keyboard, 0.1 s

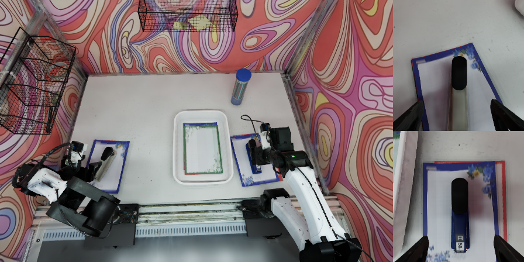R 266 781 337, -6 87 48, 99 -1 14, 75. L -406 784 299, 28 65 71, 93 0 -36, 75. Camera 900, 1 87 49, 100 -1 0

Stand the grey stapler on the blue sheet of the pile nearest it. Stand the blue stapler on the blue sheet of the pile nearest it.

L> f1
